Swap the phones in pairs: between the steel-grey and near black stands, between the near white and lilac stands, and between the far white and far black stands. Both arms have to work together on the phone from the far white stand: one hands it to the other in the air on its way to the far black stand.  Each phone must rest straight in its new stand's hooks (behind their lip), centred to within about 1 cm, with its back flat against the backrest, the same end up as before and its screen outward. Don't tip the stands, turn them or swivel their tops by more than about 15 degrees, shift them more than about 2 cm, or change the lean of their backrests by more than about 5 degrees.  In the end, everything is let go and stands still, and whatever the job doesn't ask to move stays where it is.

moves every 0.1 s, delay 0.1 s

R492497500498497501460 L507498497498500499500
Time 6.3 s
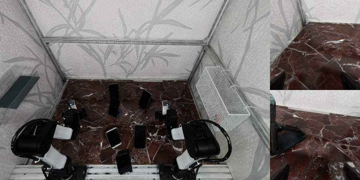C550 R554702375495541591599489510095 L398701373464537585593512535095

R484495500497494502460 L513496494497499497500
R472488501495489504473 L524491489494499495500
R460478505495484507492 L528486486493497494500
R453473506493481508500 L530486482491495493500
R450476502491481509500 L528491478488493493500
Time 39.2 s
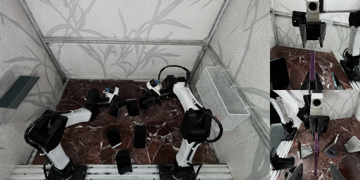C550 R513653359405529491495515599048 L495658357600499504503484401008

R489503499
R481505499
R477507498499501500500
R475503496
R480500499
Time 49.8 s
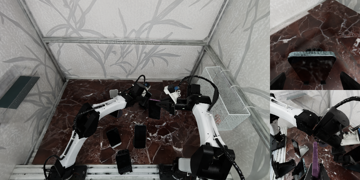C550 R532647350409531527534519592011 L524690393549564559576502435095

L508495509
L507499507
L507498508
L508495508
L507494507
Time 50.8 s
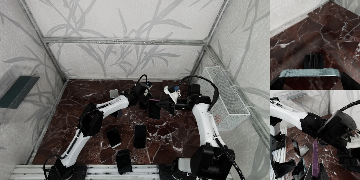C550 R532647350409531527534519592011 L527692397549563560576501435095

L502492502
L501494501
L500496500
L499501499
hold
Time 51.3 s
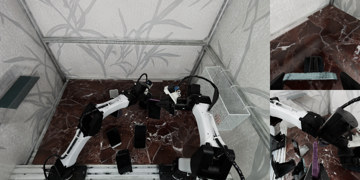C550 R532647350409531527534519592011 L528690397550562560576501435095

hold
hold
hold
L500500500500500500464
L500500500500500500464
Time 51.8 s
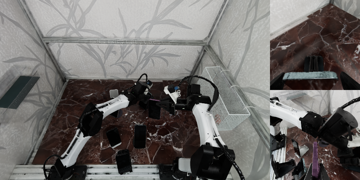C550 R532647350409531527534519592011 L528691397550563560576501435078

L500500500500500500481
L500500499499501500488
L500500499499501500488
L500500500500500500488
L501494501501500499490
L502488502502500498490
L503480503503500497490
L504473505504500496490
R500503505500502501490 L504466504504500496490
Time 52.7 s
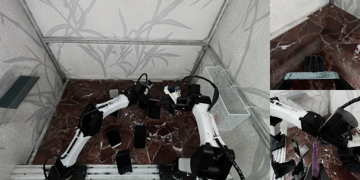C550 R532647350409531527534519592011 L528690397550563559576501435071

R500505510500503501490 L504460504504500496490
R500508519499504502490 L503453504504500497490
R500508526500506503490 L502449503504500497490
R500510532500507503490 L487457506503493497490
R499512534500507504490 L472471509501487498490
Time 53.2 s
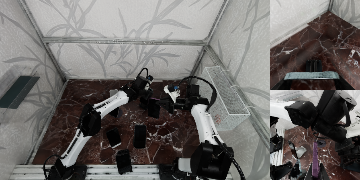C550 R533651354410529531538522590011 L529678398551561561576501435071

R499509534502507503490 L457483512499482499490
R499507532503508502490 L448476515501479497490
R499503529503507501490 L450462515504480495490
R500503529504508501490 L453451516508480493490
R501505530504508500490 L455449515509480492490
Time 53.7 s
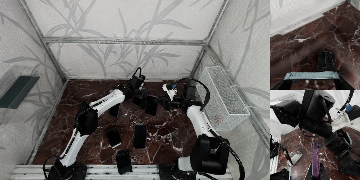C550 R532656363410524535541527587011 L514684402536568563586501450071

R501507530503509500490 L456455514508480493490
R500506531503510500490 L454461515508480493490
R500506532504510500490 L452464516508480494490
R501505532504510500490 L451465514508480494490
R501505534505511501490 L451463515509480494490
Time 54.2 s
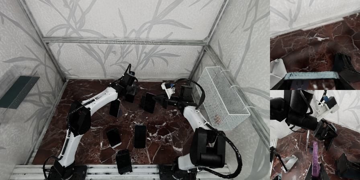C550 R531662372411521540545531584011 L495681406521569570596500471071

R501505535505512501490 L452461514510480494490
R501504534506512501490 L452461513510480494490
R501503536506513502490 L452463513510479494490
R501502537507514502490 L451465513510479495490
R501502536507514503490 L452467512510480496490
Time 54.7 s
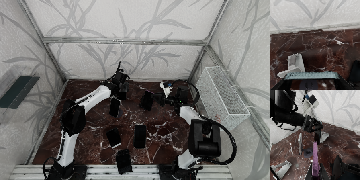C550 R530668380414519547550535579011 L477680411506568573600499493071

R501501536508514503490 L454472510509480496490
R503499534508514503490 L459474508508481496490
R503496532509514503490 L465475507508483497490
R503493528509513503490 L470476505508485498490
R504490523509511502490 L477477502507488498490
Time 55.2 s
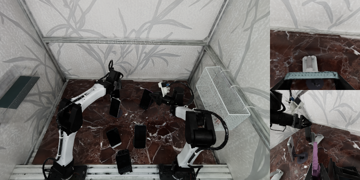C550 R528675388417516554555539574011 L464680415493567574599498511071

R504490520509510501490 L485482501506492499490
R505490517509508500490 L490485501505494500490
R504492515508508499490 L493488501505495500490
R504495514507507499490 L494490502505496500490
R504495514507507499490 L495493502504496500490
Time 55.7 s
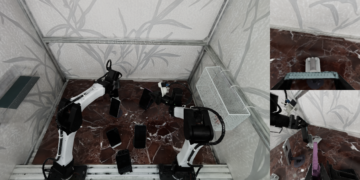C550 R529676390418514556556538573011 L462680415491567574599497515071

R504495514507507499490 L496496503504496501490
R504495513507507499490 L496497504504496501490
R504492513507507499490 L496497504504497501490
R504490512507507499490 L496497504504497501490
R504489512507507499490 L496496504504497500490
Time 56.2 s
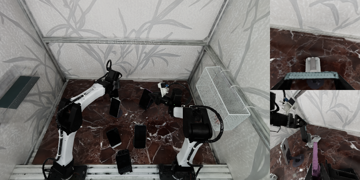C550 R529679391418514556556539573011 L462681415491567574599497515071

R504489512507507499490 L496496504504497500490
R504489512507507499490 L496496504504497501490
R504489512507507499490 L496496503504497501490
R503490510506506499490 L497496502503497500490
R503492508505504499490 L498497501
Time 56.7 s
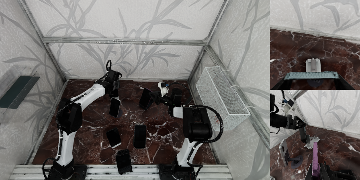C550 R529677393420513559559536572011 L461681416489565575598497517071

R502494505503503499490 L499496501
R502496503 L500497500
R501497502 L500497500
R500497501 L501498500
R499497500 L501498500
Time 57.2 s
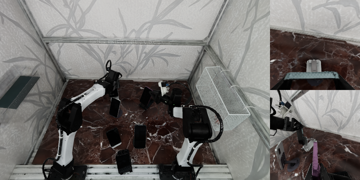C550 R530677394422512561561534571011 L461680416488564576598497518071

R499496500 L501498500
R499497500 L501498500
R500497500 L501498500
R500497500 L501498500
R500497500 L501498500
R500497500 L501498500
R500497500 L501498500
R500497500 L500498500
R500498500 L500498500
hold
L501498500
L500498500
R499508500499499500490 L501509501499500501490
